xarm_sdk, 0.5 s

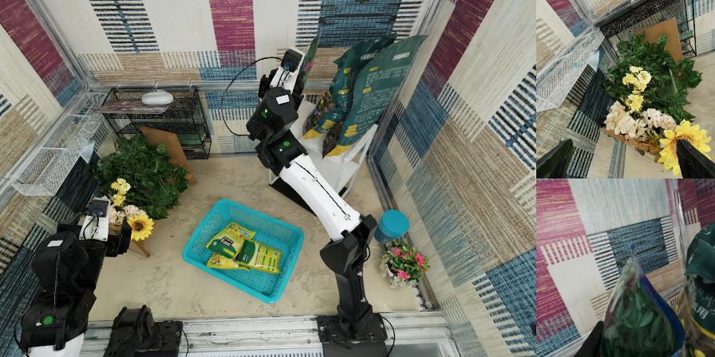R 467 -138 583, 85 -48 22, -41 -86 -29, 34. L 213 351 349, 92 26 -28, 10 -87 -48, 94. Camera -105 -58 893, 62 -1 -78, -3 -100 -1
right.set_servo_cartesian([466.7, -137.7, 583.3, -53.4, -68.8, -154.2])
right.set_gripper_position(309)
left.set_servo_cartesian([212.5, 350.7, 349.4, -120.8, -56.1, -47.7])
left.set_gripper_position(850)

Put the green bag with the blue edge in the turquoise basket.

right.set_servo_cartesian([380.5, -120.8, 623.8, -57.3, -62.4, -131.7])
right.set_gripper_position(0)
left.set_servo_cartesian([212.6, 350.6, 349.6, -120.8, -56.2, -47.7])
